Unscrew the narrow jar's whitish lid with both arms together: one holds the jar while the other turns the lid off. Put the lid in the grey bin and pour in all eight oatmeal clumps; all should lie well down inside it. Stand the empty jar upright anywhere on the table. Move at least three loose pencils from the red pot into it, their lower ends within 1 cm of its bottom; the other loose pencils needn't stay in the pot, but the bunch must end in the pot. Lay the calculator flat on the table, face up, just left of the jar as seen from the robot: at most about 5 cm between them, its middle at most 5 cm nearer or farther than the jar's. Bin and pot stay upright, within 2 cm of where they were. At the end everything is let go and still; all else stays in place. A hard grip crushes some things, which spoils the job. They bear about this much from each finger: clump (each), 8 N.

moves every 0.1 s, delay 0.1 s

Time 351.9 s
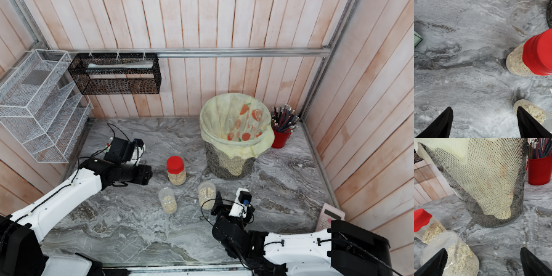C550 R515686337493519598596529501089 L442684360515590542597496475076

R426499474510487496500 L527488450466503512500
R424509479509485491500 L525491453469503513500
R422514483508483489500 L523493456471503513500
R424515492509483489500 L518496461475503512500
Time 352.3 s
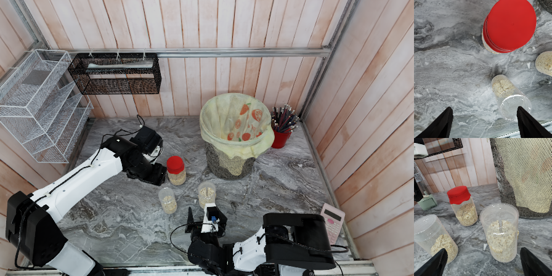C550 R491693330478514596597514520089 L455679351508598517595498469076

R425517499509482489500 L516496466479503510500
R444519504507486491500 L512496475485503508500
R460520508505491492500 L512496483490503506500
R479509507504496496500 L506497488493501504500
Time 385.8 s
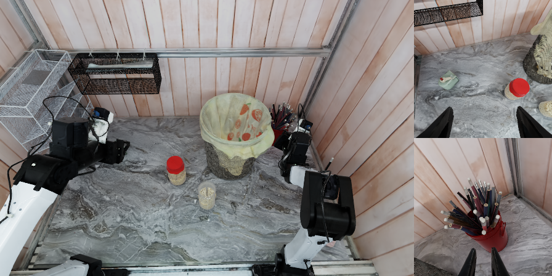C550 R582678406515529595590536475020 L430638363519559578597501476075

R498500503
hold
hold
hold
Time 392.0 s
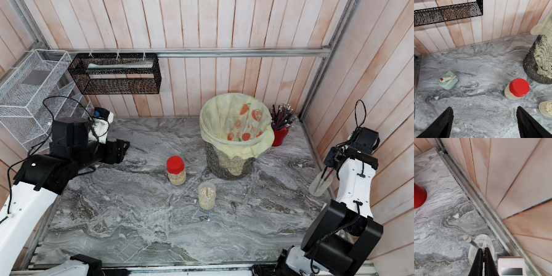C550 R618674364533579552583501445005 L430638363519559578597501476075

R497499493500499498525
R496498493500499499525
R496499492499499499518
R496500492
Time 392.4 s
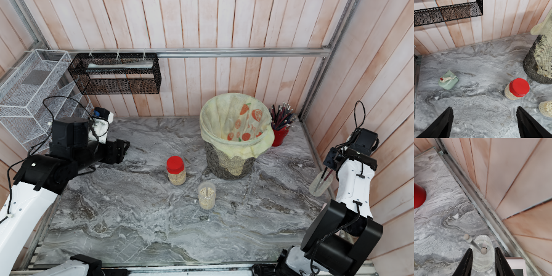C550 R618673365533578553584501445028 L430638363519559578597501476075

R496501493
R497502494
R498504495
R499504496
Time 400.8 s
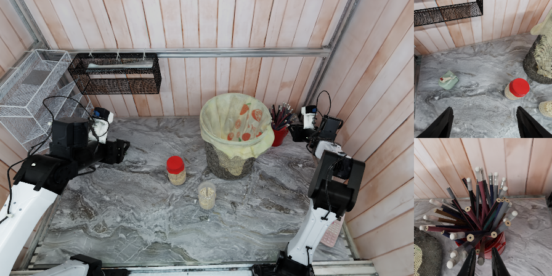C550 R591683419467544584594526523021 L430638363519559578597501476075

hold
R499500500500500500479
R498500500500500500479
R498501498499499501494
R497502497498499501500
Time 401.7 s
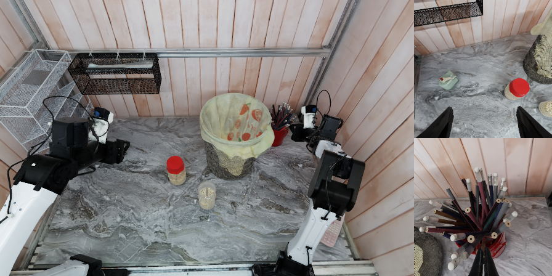C550 R591683419467545583594527522004 L430638363519559578597501476075

R510470481495504505496
R514461477495507505497
R516449475495509505497
R517442473495510505497
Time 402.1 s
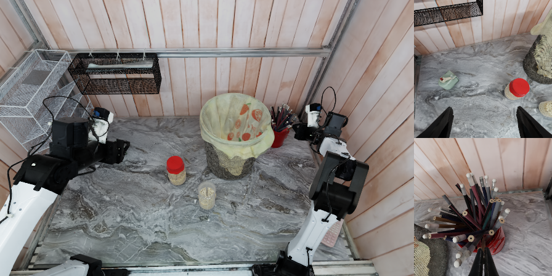C550 R595677415469548582593532516004 L430638363519559578597501476075

R515442472496509505497
R514446470495507504497
R516451468494507503497
R519454467493507502497
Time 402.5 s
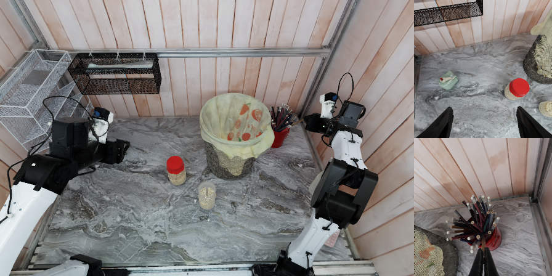C550 R600660411475549584594534508004 L430638363519559578597501476075

R521457453488514499497
R521459440484520496497
R517458422480526493497
R515456410478530490497
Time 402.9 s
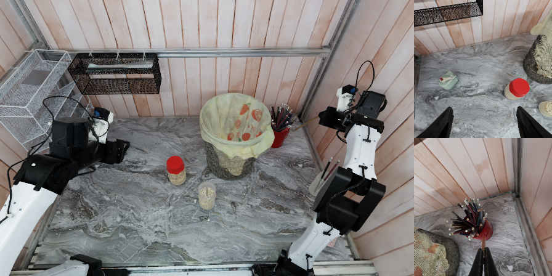C550 R608647399490558581595531490004 L430638363519559578597501476075

R515459404477532488497
R515463401477533487497
R514477409477529487497
R513488416478526488497
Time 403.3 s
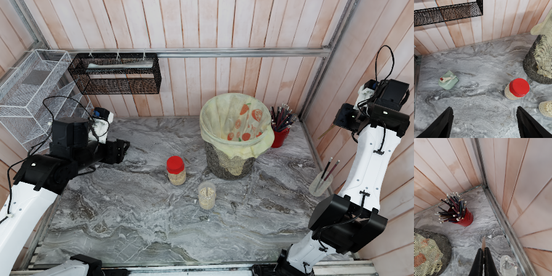C550 R612630376522568570590512459004 L430638363519559578597501476075

R512508442481517493497
R510521466485511497497
R509533488488505502497
R509542500489503505497
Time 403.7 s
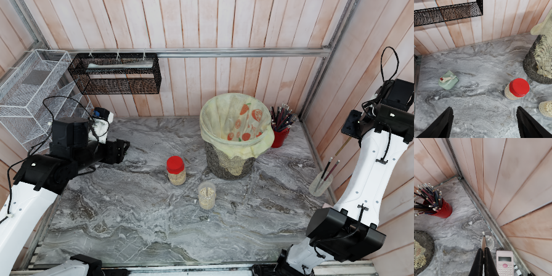C550 R615632365534575556585501447004 L430638363519559578597501476075

R509544504492501504497
R509543505494501503497
R507539501498501501497
R507533501
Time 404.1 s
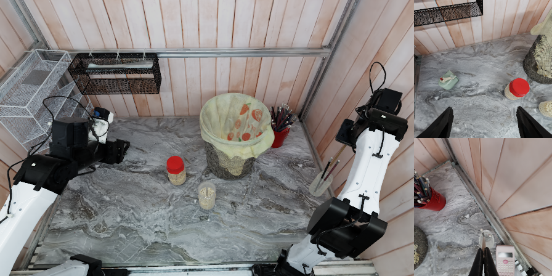C550 R616647368530582549585501447004 L430638363519559578597501476075

R506535499503501497497
R505531497505501496497
R503530495505501496497
R503529495505501496497
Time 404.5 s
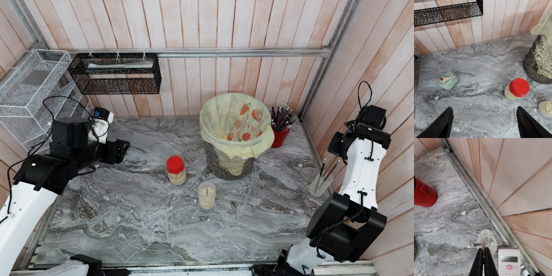C550 R617663368529584547585501447004 L430638363519559578597501476075

R502528495504501497497
R501527493503501497497
R500521490502501498497
R498517487500501499497
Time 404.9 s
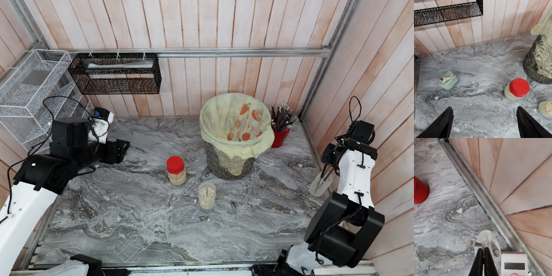C550 R616676366528584546585501447004 L430638363519559578597501476075

R499507489
R500500491
R501496492501501498525
R501496491501501499525
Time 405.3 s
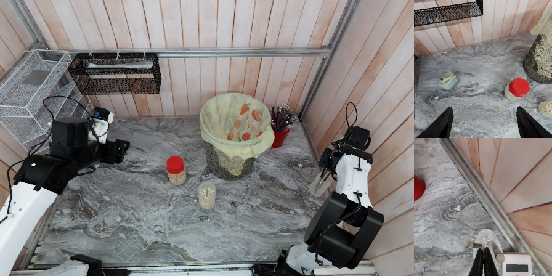C550 R615679366528584546585501447010 L430638363519559578597501476075

R500497490500501499519
R500497491
R499499494
R499502496
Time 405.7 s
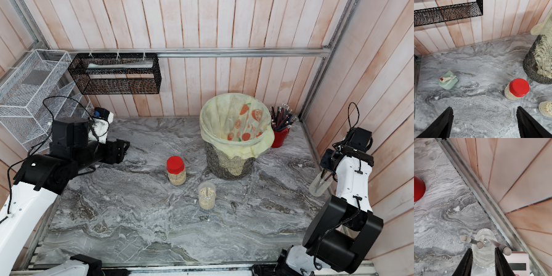C550 R616677364530583547584501446028 L430638363519559578597501476075

R499504497
R499503498
R500502499
hold
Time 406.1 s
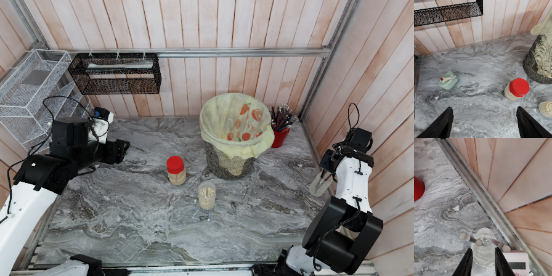C550 R616677364530583547584500446028 L430638363519559578597501476075

hold
hold
hold
hold
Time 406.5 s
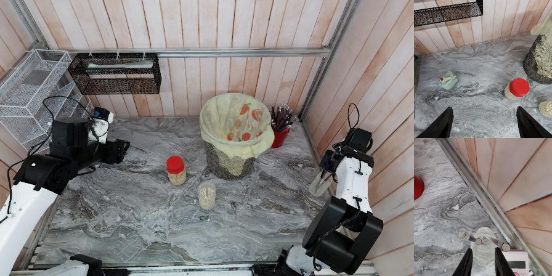C550 R615678364529584546584500446028 L430638363519559578597501476075

R495493496498499502500
R489485491496497504500
R484471484498494505517
R481459480503491505517
R479470465507490505533
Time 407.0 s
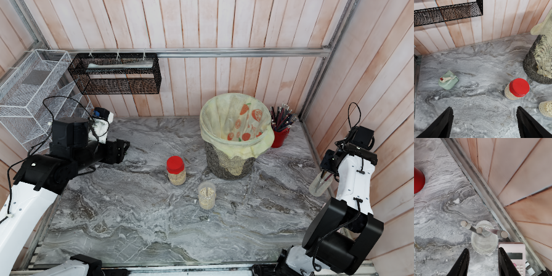C550 R613673359525586544586501448045 L430638363519559578597501476075

R478484454509489505524
R484512448505492503533
R490533450501494501521
R496546456499496499515
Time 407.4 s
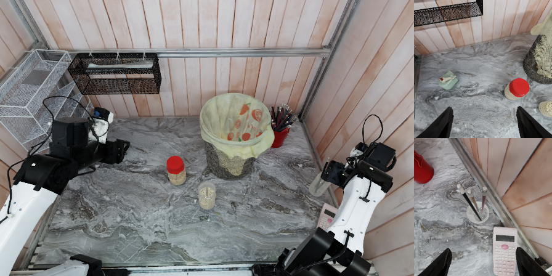C550 R610673341523584549587505451089 L430638363519559578597501476075

R501548459499497496505
R506546463500499493500
R509544466500500490500
R512541478502501491500
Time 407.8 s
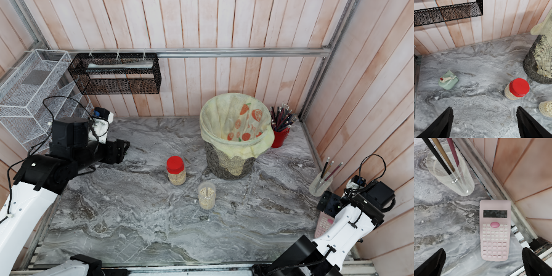C550 R610692323525587542584501446093 L430638363519559578597501476075

R513539488503502492500
R509532501503500497500
R504529509502499501500
R504516511
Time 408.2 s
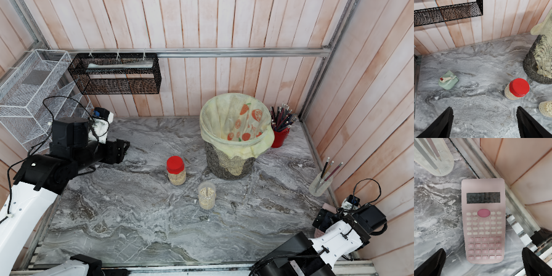C550 R611706318527588539583499444093 L430638363519559578597501476075

R503506510503499500500
R503499509503499498500
R501498508503499499500
R500499506
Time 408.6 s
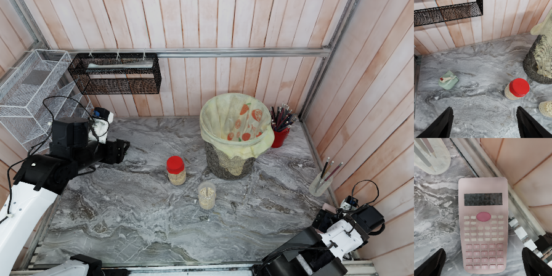C550 R612707319527588539583499444093 L430638363519559578597501476075

R499500505
R499500504
R498500503
R498501502
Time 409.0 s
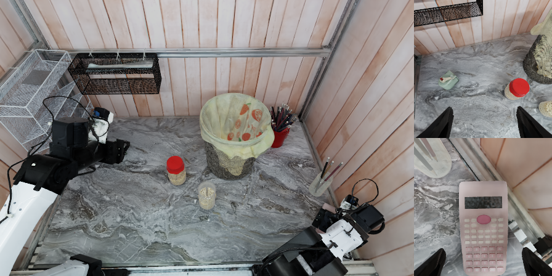C550 R612707320528587540583499444093 L430638363519559578597501476075

R498501502
R498501501
hold
hold
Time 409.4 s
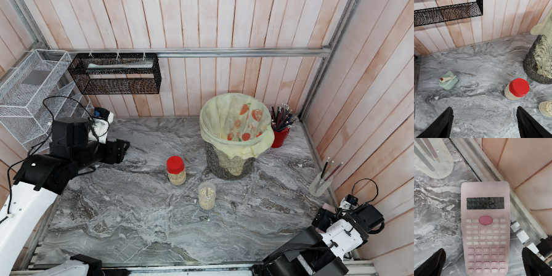C550 R612707321527587541583501445093 L430638363519559578597501476075

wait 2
R509504505502500497500
R518507511503499494500
R520514514503499495500
R520517514502499495500
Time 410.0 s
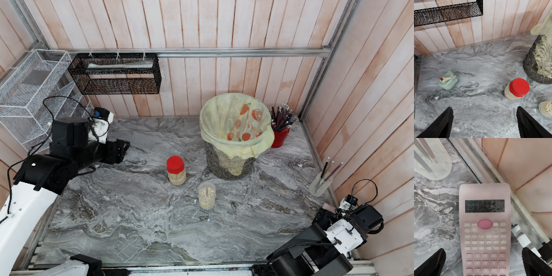C550 R614711322527587542583501445093 L430638363519559578597501476075

R516516513502499496500
R512515512501500497500
R507512508500500498500
R503511504499500500500
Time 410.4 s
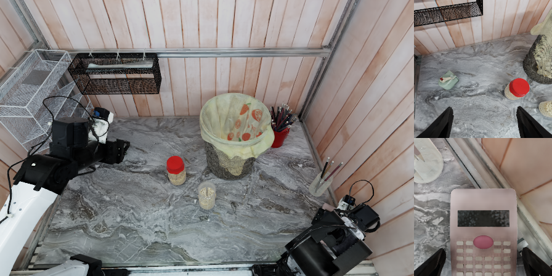C550 R616717326526587543584501447093 L430638363519559578597501476075

R502507500
R503504500
R503501500
R503501499
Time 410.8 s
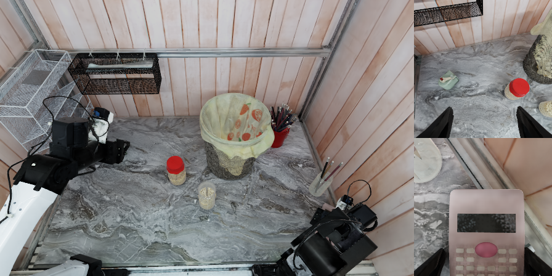C550 R615719326525587543585502447093 L430638363519559578597501476075

R503501499
R502501498
R502501498
R502500498
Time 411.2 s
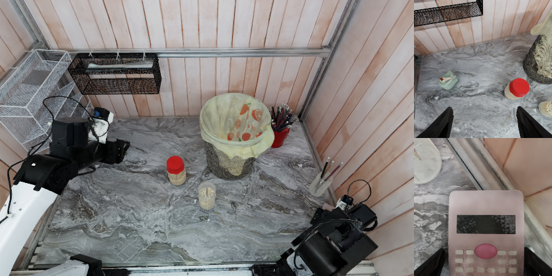C550 R616719326526587542584501446093 L430638363519559578597501476075

hold
hold
hold
hold
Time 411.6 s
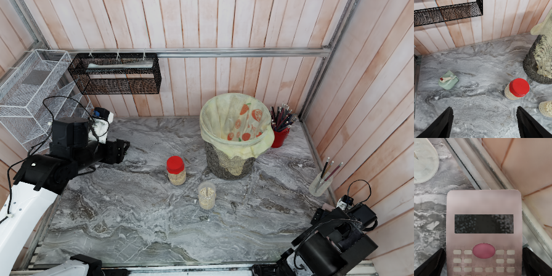C550 R616719326526587542584500446093 L430638363519559578597501476075

R500500500500500500478
R500500500500500500478
R500500500500500500488
R500500500500500500492
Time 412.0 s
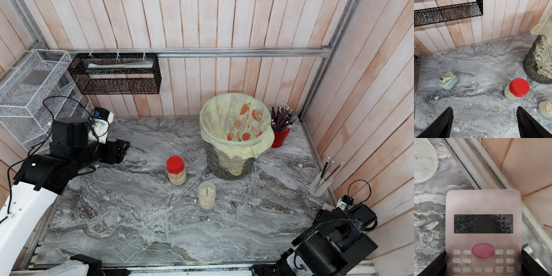C550 R616719326526587541584500446079 L430638363519559578597501476075

R500500500500500500492
R500500500500500500492
R496502498499500502490
R492504496498499504490
R485494496497497505490
R480484495497495506490
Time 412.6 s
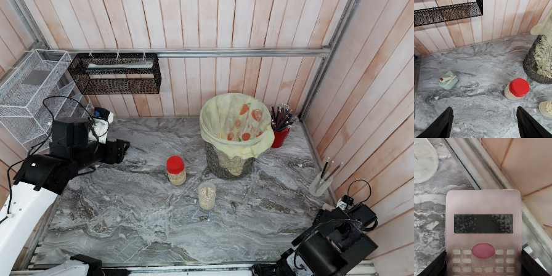C550 R616719326526587541584501446079 L430638363519559578597501476075

R461482497497487505490
R449481502499481502490
R443483511502478499490
R441489513502480499490
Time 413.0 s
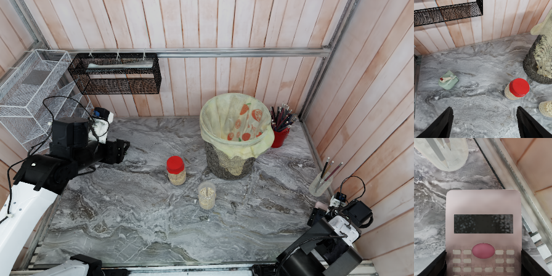C550 R604713326520588543591500458079 L430638363519559578597501476075

R452492532504484499490
R466491550505489498490
R483494564505496498490
R499491573506501497490
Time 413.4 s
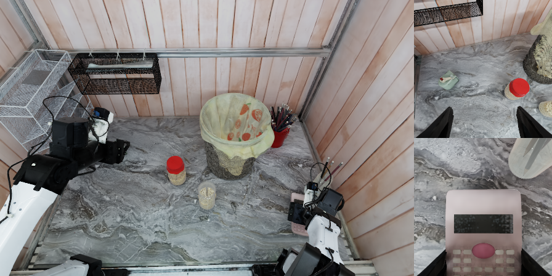C550 R587714337508589546598501480079 L430638363519559578597501476075

R509487579509503496490
R511484581511502496490
R511492560511500496490
R510503538508499497490
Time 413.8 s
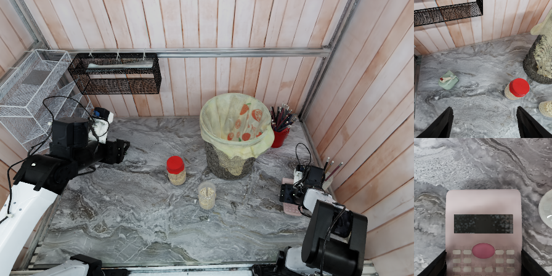C550 R587715358508588547598501482079 L430638363519559578597501476075

R507510514504500498490
R504511504501500499490
R502506502
R502502501
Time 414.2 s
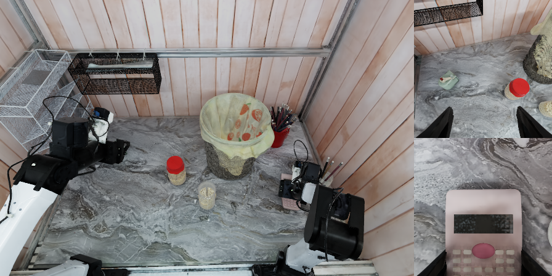C550 R588719360508588548598500482079 L430638363519559578597501476075

R501502500501500500514
R501501500500500500513
R501501500500500500509
hold
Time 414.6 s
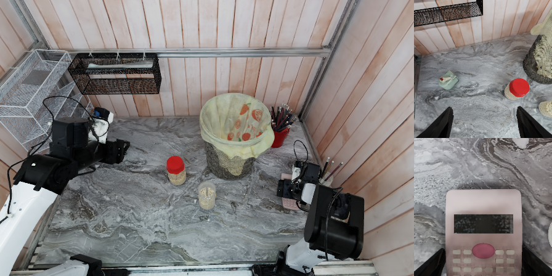C550 R588719360508587548598500482091 L430638363519559578597501476075

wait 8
R494495490497501501500
R490490480493502502500
R483479472493503502500
R479470468494504501500
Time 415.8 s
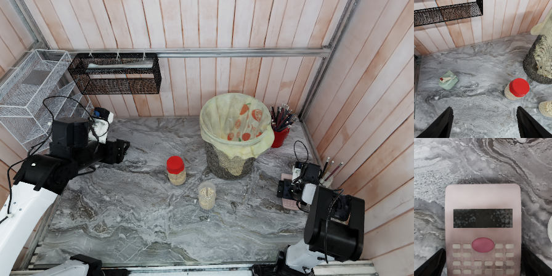C550 R587717357508589545598501480091 L430638363519559578597501476075

R474464469496503500500
R472465467496503500500
R475469475499501500500
R479470484502499499500
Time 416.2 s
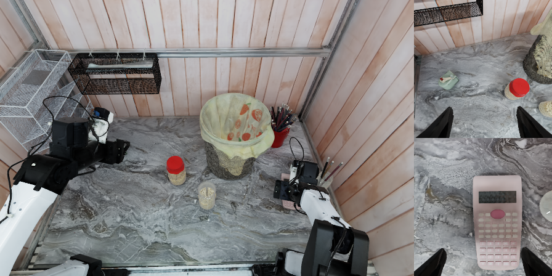C550 R578704351508588547598501482091 L430638363519559578597501476075

R488480492
R494488496
R499492498
R500492500
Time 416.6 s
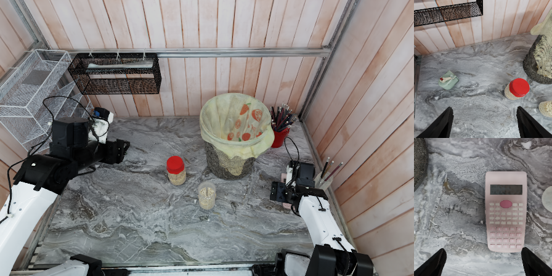C550 R575701348507588547599501483091 L430638363519559578597501476075

R500491502
R500491503
R501491503
R501492503
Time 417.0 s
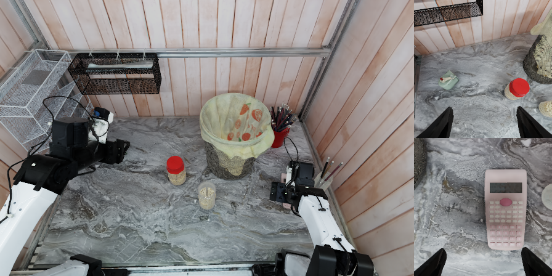C550 R575700349508588547598500482091 L430638363519559578597501476075

R501495501
hold
hold
hold
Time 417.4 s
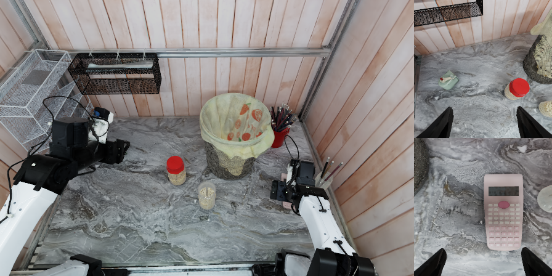C550 R575699349509587548598500482091 L430638363519559578597501476075

hold
hold
hold
hold
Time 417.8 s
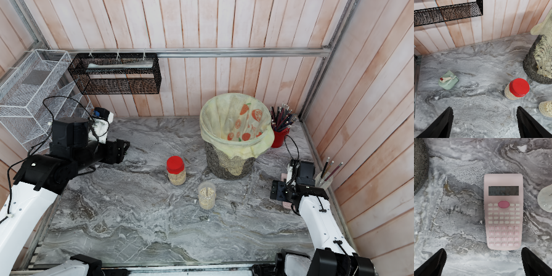C550 R575699349509587548598500482091 L430638363519559578597501476075

hold
hold
hold
hold
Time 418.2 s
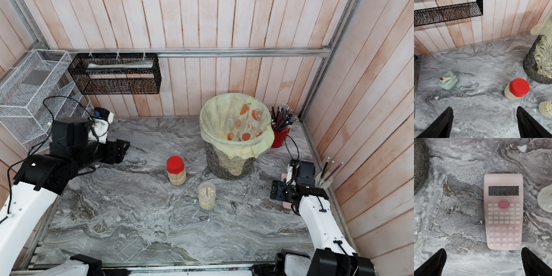C550 R575699349509587548598500482091 L430638363519559578597501476075

hold
hold
hold
hold
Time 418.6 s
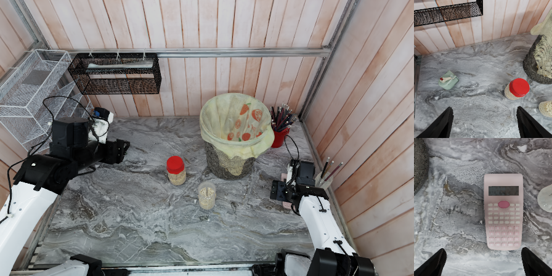C550 R575699349509587548598500482091 L430638363519559578597501476075

done
